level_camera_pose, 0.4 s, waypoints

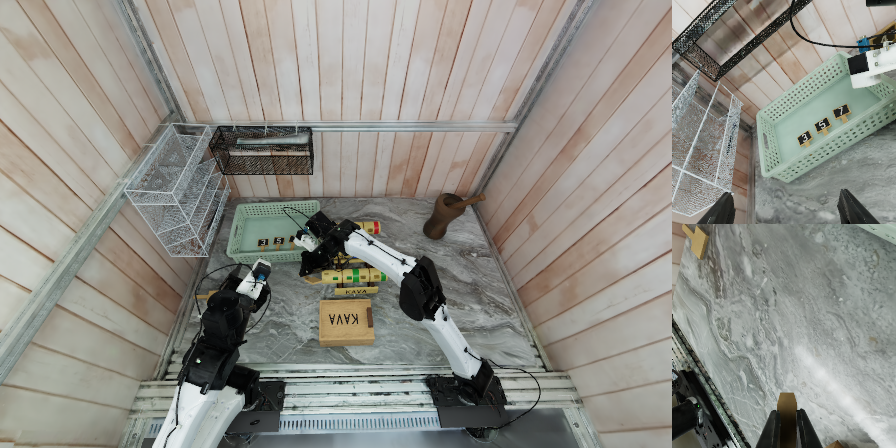R -106 789 442, -60 79 -15, 63 58 52, 11. L -225 635 358, -1 25 97, 81 57 -14, 62. Camera 904, 0 77 63, 100 0 0
R473697361440579485563558552011 L444659340499525597581557486062

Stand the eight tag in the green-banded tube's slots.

R478685360433571479562570536000 L456661339497514599577564493062
